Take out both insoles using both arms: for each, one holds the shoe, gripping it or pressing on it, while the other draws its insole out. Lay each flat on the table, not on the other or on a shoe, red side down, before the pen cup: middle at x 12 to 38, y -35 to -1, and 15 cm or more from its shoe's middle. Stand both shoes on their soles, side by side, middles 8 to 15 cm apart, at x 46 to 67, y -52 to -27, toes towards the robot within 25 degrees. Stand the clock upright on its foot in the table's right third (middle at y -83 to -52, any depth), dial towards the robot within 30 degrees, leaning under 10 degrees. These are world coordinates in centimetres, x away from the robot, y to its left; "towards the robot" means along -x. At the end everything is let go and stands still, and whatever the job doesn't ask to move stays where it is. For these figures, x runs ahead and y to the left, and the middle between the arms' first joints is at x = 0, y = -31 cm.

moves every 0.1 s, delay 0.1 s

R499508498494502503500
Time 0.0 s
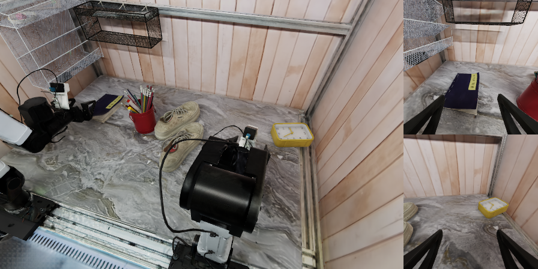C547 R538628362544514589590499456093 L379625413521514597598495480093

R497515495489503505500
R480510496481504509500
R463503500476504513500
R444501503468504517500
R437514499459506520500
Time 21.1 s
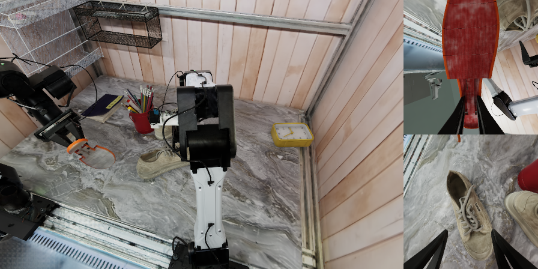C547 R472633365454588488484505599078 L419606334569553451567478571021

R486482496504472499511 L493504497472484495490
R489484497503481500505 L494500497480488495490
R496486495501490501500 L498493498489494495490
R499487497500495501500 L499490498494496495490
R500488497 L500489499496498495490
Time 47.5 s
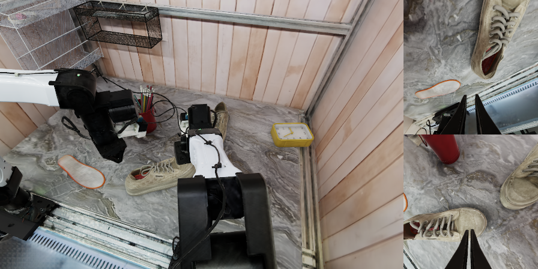C547 R483635354468581549592514535005 L439626341503600500556498417010

R488505501504490505500 L532502496504520498500
R489498504505493505500 L515502499503512499500
R490495505505494505500 L508501501502507499500
R491494505505495506500 L504501501502504500500
R491495504504495506500 L503502502501503500500
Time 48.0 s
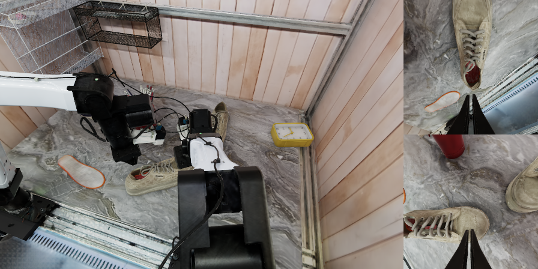C547 R482638353466581548591514540005 L446626339505600501543499410007

R491495503504495505500 L504502501
R491495503504495505500 L503502501
R492495503503496504500 L503502501
R494496502502497504500 L502501501
R497497501501498502500 L502500500
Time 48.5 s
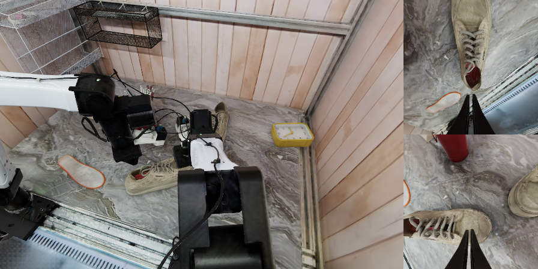C547 R480637354462579549589516543005 L446627340504600502541500409007

R499499501
hold
hold
hold
hold
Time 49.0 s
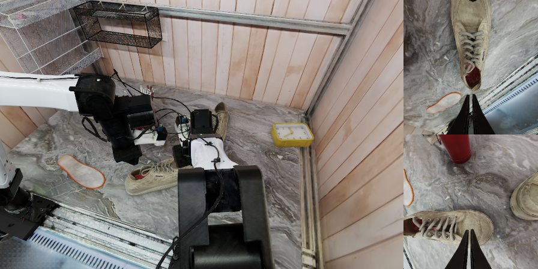C547 R480637354460578549588517544005 L447627340505600502540500409007

hold
R500499503502501500500 L506502501501500498500
R500499506504500500500 L511505501501500495500
R500505506503500500500 L513513500501500495500
R500511503 L511522498501501496500
R501517500 L505533498
R501518499 L503539498
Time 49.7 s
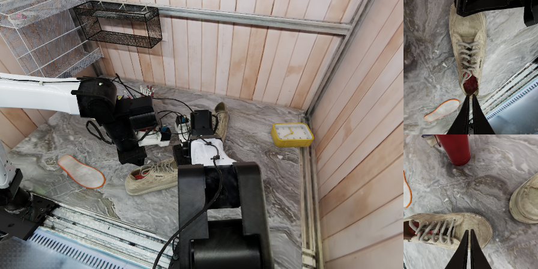C547 R479638355460576550588516545005 L451630339511599503539499408007

R501516499 L499542499
R500515500 L496542499500499502500
R500513499500500500500 L494537499
R500512499 L494532499499499502500
R500509498499500500500 L494524499499499502510
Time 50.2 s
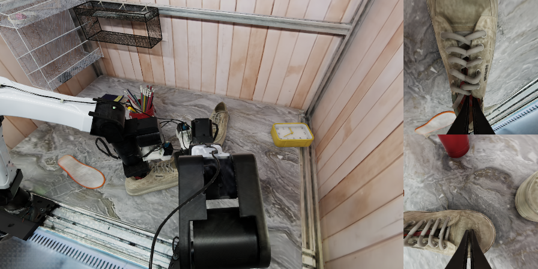C547 R480644355460577550588517545005 L450644339508600503539500408007

R500510497 L495519499499499502510
R500510497 L495516499499499502528
R500510497 L493516499499499502522
R500510497 L491518498499499503524
R500510497 L490519497498499504513
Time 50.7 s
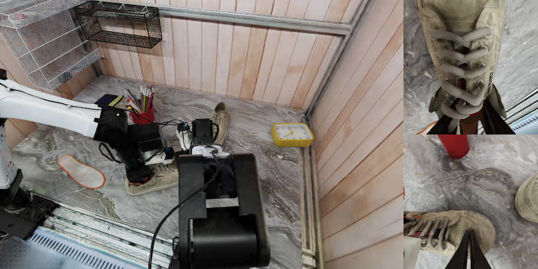C547 R480644355459576550588517545005 L450649339509600503539500408040

R501510497 L486523496498499505509
R501510497 L483525495497499507500
R501510497 L482524494497499507500
R501510496 L481522493496499508500
R501509497 L481520492495499508500
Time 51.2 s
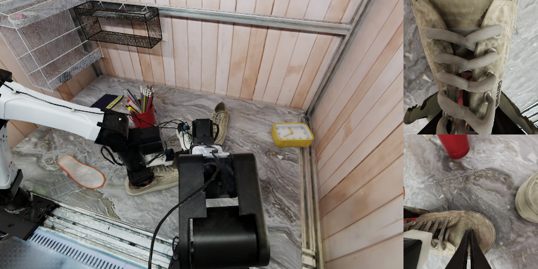C547 R480645355459576550588517545005 L450652340509599506539502408052

R501509497 L481520492495499508500
R501509496 L481520492495499508500
R501509497 L481520492495499508500
R501509497 L481520492495499508500
R501509497 L481520492495499508500
R501509497 L481520492495499508460
R501509497 L481520492495499508460
R501509497 L480520494496499508464
R501509496 L480519494497499508479
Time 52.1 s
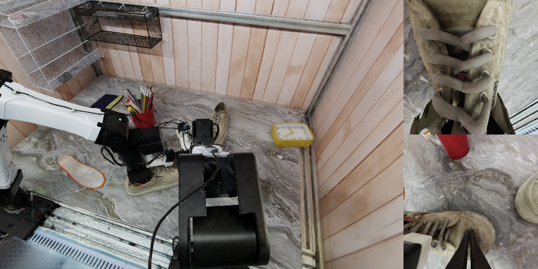C547 R480645355459576550588517545005 L451652339509599504538500408021

R501509496 L480519495497499508479
R501509496 L480519495497499508479
R501509496 L480519495497499508490
R501509496 L480519495497499509490
R501509496 L480519495497499509490
R501509496 L480519495497499508490
R501509496 L480519495497499509490
R501509496 L480519495497499509490
R501509496 L480519495497499509490
R501509496 L480519495497499509490
R501509496 L475517493496499511490
R501509496 L470514492495499514490
R501509496 L470508493495499515490
R501509496497501499500 L470502493494499517490
R501509495497501499500 L472495494494499517490
R502509495497501499500 L473487494494499517490
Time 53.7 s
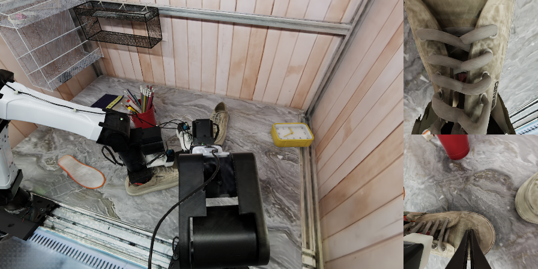C547 R480645355459576551588517545005 L450652339507600503538501408021

R502509495497501498500 L476481494494499515490
R502509495497501498500 L478475494494499514490
R502510495497501498500 L481472495494499512490
R502509495497501498500 L485471496495499510490
R501510495497501498500 L487469497496499507490
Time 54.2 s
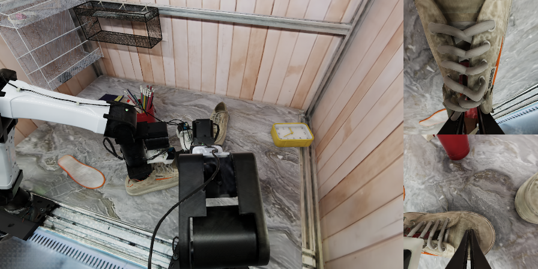C547 R480644355459576551588517545005 L449645339496600501539502408021

R501510495497501498500 L487467497496499506490
R501509494497500499500 L487462495497499502490
R500508494497500499500 L488458493498499499490
R500507494497500499500 L481457490499498496490
R500507493497500499500 L474451487500498494490
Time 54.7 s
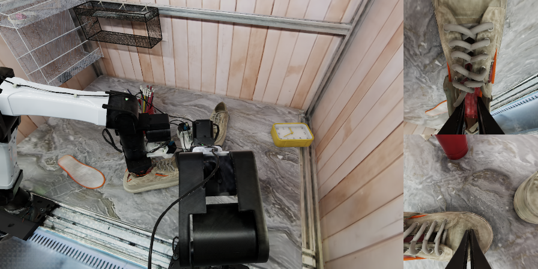C547 R480645356460576552588516544005 L449639340493600500540503408021

R500507493496500499500 L457448480500499493490
R501508492496500499500 L444449474500499493490
R502507493496501499500 L434454470500499496490
R502503496 L433459472501497497490
R503503497 L441459474500495494490
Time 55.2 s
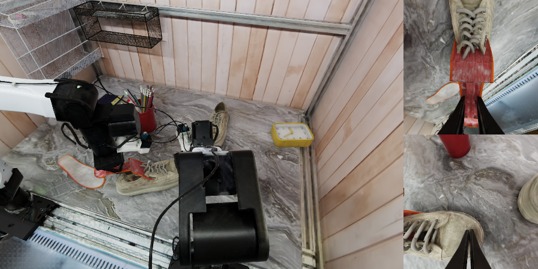C547 R479646355458576550587518545005 L433625333501600503539502408021

R503503497 L445459473499493491490
R503505494496501499500 L461461474492486489490
R503507491495501499500 L473465475486480489490
R502505486492500498500 L490476483478470492490
R502504480490498498500 L502485488472463496490
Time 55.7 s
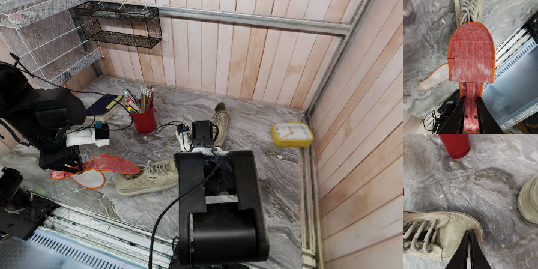C547 R479646355459576550587518545005 L418611323514599498549491413021

R497491477492490496500 L512487497468457497490
R493480474495481495500 L520485500466454497490
R490475473498469492514 L527482504464454495490
R485468479502459493514 L531478507463454493490
R481466485506451494525 L531477512462455493490
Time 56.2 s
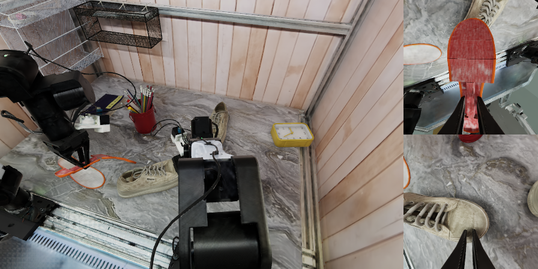C547 R479643348457583537579515559014 L422610325521594472586469459021

R479471486506446495518 L531476515461456493490
R479479481504442495527 L528477519459457493490
R479480478503439495518 L525478522458458493490
R478477481503439495528 L520479526457461492490
R477475484504439496520 L518480529456464491490
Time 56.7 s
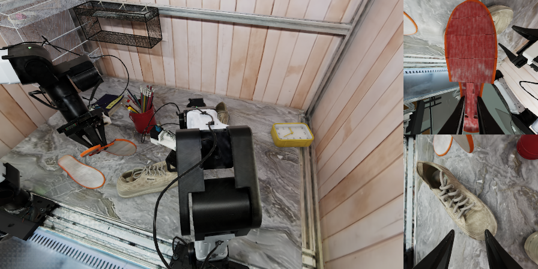C547 R473636345452587508528507596057 L431607336548575454588462530021

R476476491504446497526 L513483535457466490490
R477478495504453497516 L508487538458468489490
R482482497503466498514 L500496536461472491490
R487485497502477499506 L494504533464476492490
R495488495501487500500 L493503522472483493490
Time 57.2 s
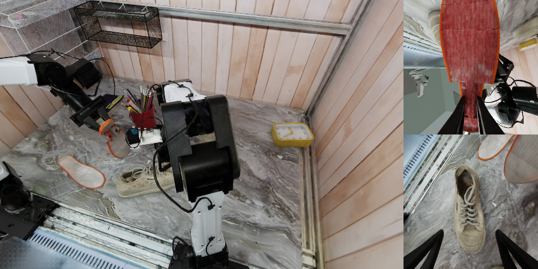C547 R462631346460590484466501594093 L432610354575547453557489581021

R498489496500494501500 L494500514480488494490
R499490498500497502500 L498492505488494493490
R498490499 L500488500492497494490
R498490500 L500488498494498494490
R498490500 L499489498495499495490
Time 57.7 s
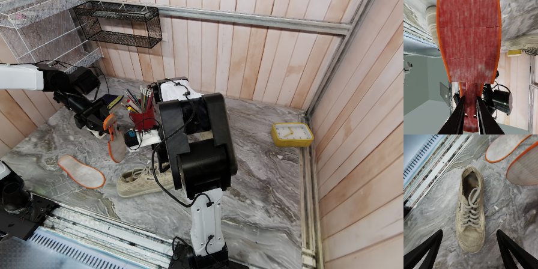C547 R463630345461590482461502592093 L430612358580539455549500587021

R498491500 L499490497495499496490
R498494500 L499489497496499496490
R498496499 L499491497497499497490
R498497500 L499493498498500497490
R498497500 L499493498
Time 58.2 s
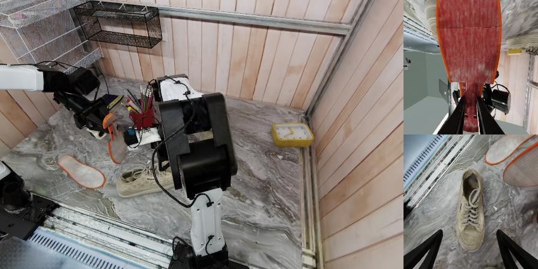C547 R462629345461590482460502592093 L430611358581536454548503588021

R498498500 L499494499
L499496499
L499498499
hold
hold
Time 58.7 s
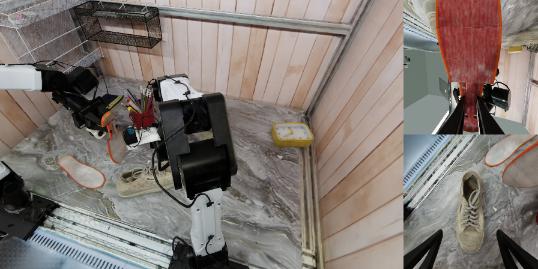C547 R462629345460590481460501592093 L430610358582534454548502588021

hold
hold
hold
hold
R495502507503503500500 L495502498502502500490
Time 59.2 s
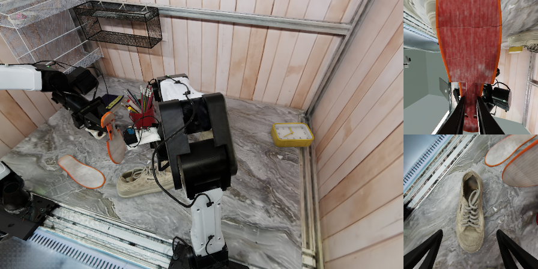C547 R462629345460590481460501592093 L430610357582534454548502588021

R489505512505506501500 L489505495504504499490
R481513508506506502500 L482511500504504499490
R475521501505505502500 L478516505503503500490
R474528495503503501500 L475523511501502502490
R474532496503503502500 L473527514501502503490
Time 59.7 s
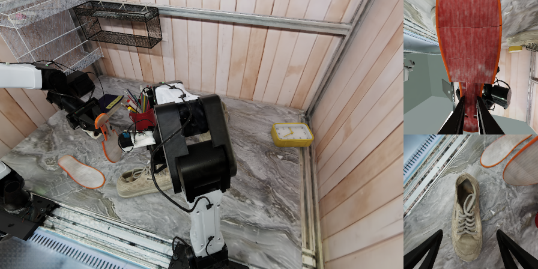C547 R457633345459590485464499593093 L424612359582535454549498587021

R480535497502502501500 L472530515502503504490
R485538496501502500500 L470532514502503506490
R488534498 L469535513503503508490
R491533498499501500500 L468537512503504510490
R493529499 L468541513504504513490
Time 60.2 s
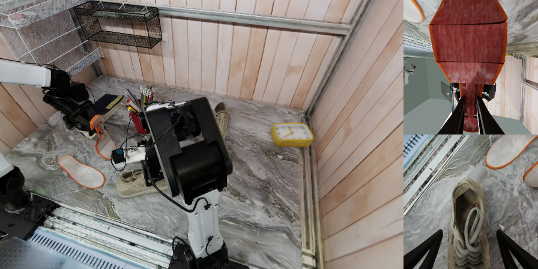C547 R451645340458590486464498593093 L413623368582538458547497588021

R495526498498501499500 L469542513504504515490
R496521497 L470540511504503516490
R497518496498500499500 L470539510504503516490
R498514497 L471537508503503517521
R499512497 L472535505501502518521
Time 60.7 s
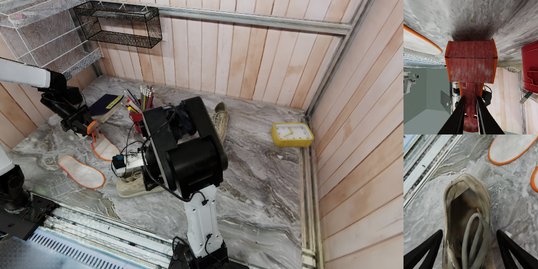C547 R450649340458590486464499593093 L402634374576552461546498589022

R499511497 L471528504502503522540
R499511497 L468523503503503526540
R499511496497500498500 L464512506507505530540
R499509497 L461502510513506533522
R500505498 L464489511518511535508
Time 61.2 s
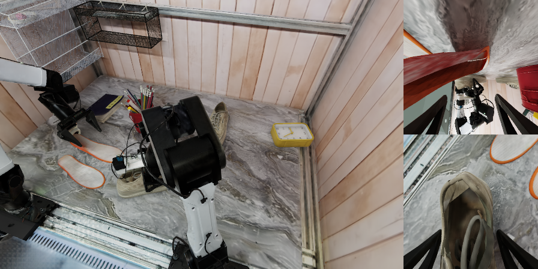C547 R449651340459590484464500593093 L394639376562569463550502587088

R501502500 L467483507519515536500
L476479503519520535500
L482477501519522535500
L488477500519521530500
L492477501518520526500
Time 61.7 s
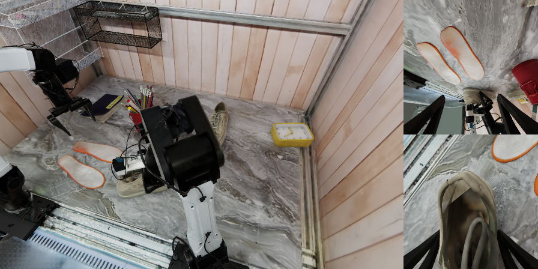C547 R449652339459590483464501593093 L389629380528594479568497573092

L492483500514514520500
L493488502510510515500
L491495502506505512500
L491498503504503509500
L492499503503502507500
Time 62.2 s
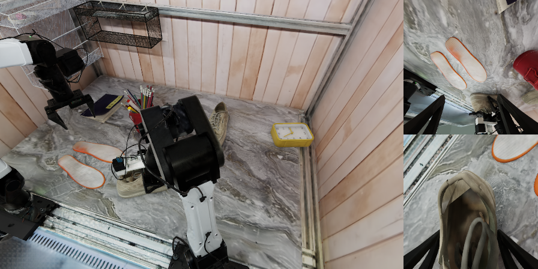C547 R449652339459590483464501593093 L390623380511599489579498561092

L492500503503501506500
L493500503503501506500
L493500503503501506500
L495499503502501505500
L496499502502501503500
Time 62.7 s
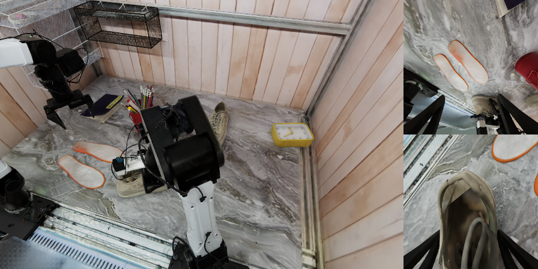C547 R449652339459590483464501593093 L388623380507599491580500560092

L498499502
hold
hold
hold
hold
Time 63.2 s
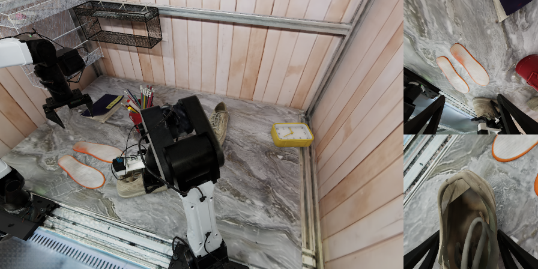C547 R449652339460590483464501593093 L388623380505600492580501560092

R500500498500500500460
R501500497499500500460
R502497495498500499460
R504494493497500498460
R502486497497504499460
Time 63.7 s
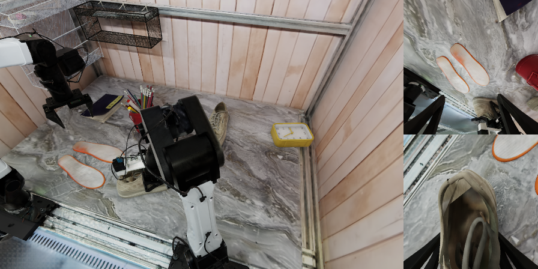C547 R449652339460590483464502593080 L388623380505600492580501560092

R501478502498508499490
R502472515499519499490
R501466530502528501490
R507465545505541502490
R512465556507550503490
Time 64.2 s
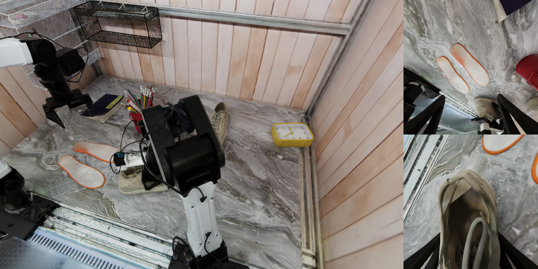C547 R452650342461591487486508599080 L388623380505600492580501560092

R517469561508556502490
R519472562508559502490
R520474562508560502490
R521473562509561502490
R521471562510560502490
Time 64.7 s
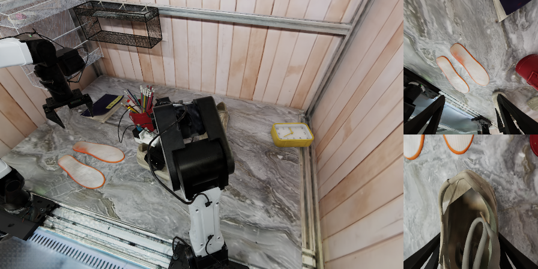C547 R460648357467594510547507588080 L388623380505600492580501560092

R520469563511558502490
R518469568512553503490
R518474569512549502490
R521479570511545502490
R524481571510541501490
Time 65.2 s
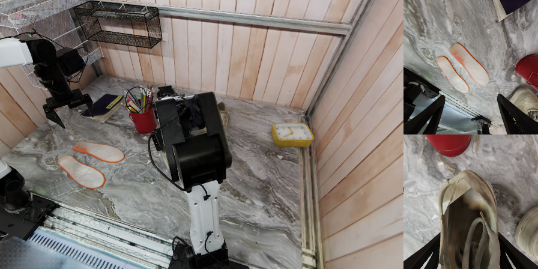C547 R468645374485595528591502542080 L388623380505600492580501560092

R527481574510539501490
R530481575509537500490
R530481572509535499490
R529481569508533499490
R524479569511528500490
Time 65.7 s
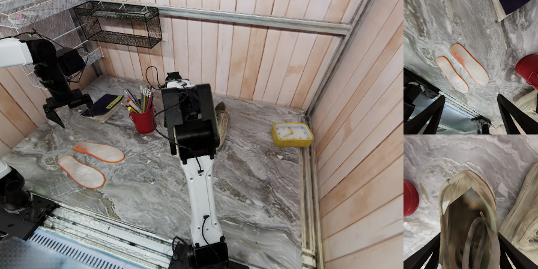C547 R478646400501594534600499498080 L388623380505600492580501560092

R520477571514524501490
R515480561515518501490
R511482552515513501490
R507489531512508500490
R505493519509505499490
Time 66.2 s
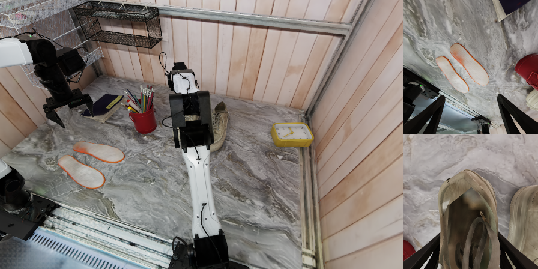C547 R483648421509592539597501475080 L388623381505600492580501560092

R504492514509503499490
R503492516510503499490
R503491517510503499490
R503493517510502499490
R503495516509502500490
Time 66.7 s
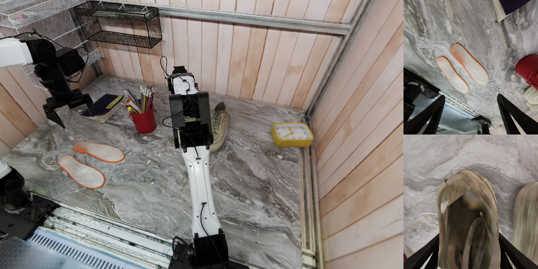C547 R483652420510592538596500473080 L388623381505600492580501560092

R504497516509502500490
R504497515509502499490
R504498515508502499490
R504497515508502499490
R504497515508502499490
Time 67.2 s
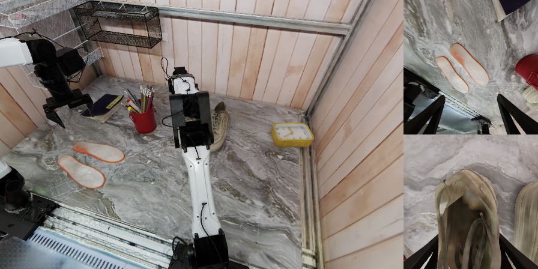C547 R483652420510592538596501473080 L388623381505600492580501560092

R504497515508502499490
R504497515508502499490
R504497515508502498490
R504497515508502498490
R504497515508502498490
R504497515508502499490
R504497514507502498514
R504498513507502498514
R504496511506502498513
R504495506504502498500
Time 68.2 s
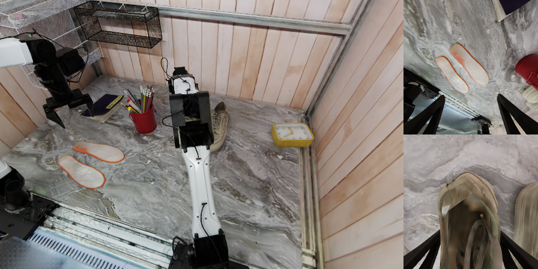C547 R484652421510591540596501473092 L388623381505600492580501560092

R504486501502502498500
R504479496501502498500
R502463498503502498500
R500445503507501499500
R507426510514501500500
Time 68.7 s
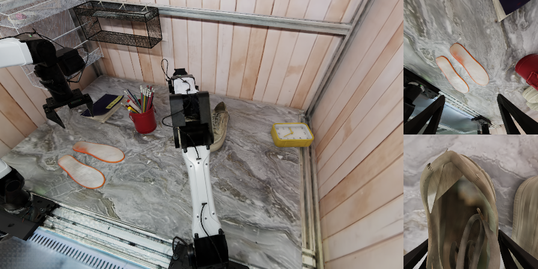C547 R484652418511593535596499473093 L388623381505600492580501560092

R513414513519501500500
R533423505519503499500
R551441496516504498500
R570464487511506496500
R577476487510507496500
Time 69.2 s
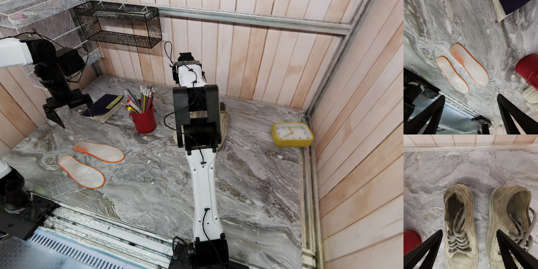C547 R493635415512590543595502470093 L388623381505600492580501560092

R576479487511506496500
R573477486512505496500
R571474488513504496500
R571470491515504496500
R573471490514504494500
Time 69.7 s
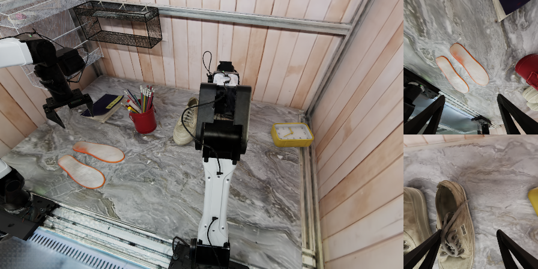C547 R524637403519589541591500459093 L388623381505600492580501560092

R576476488512504494500
R579478485511505494500
R578477485512504494500
R577475485512504493500
R575474486512505493500
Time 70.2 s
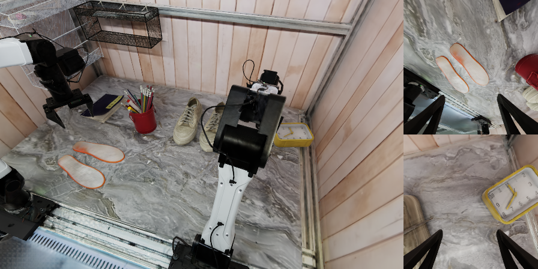C547 R556638391526587541585499447093 L388623381505600492580501560092

R569473488512505493500
R565476490511505493500
R551477497510503493500
R540479504509502493500
R524482510507500494500
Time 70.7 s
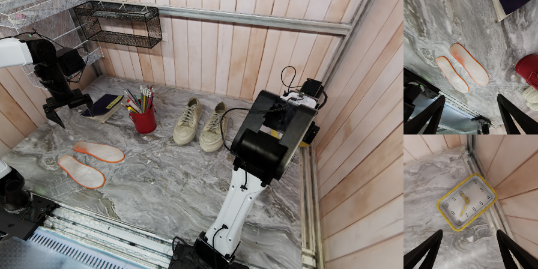C547 R582636380533585542578500437093 L388623380505600492580501560092

R513485513506498494500
R508485514506498495500
R508485513506498495500
R508485513506498495500
R508485512506498495500
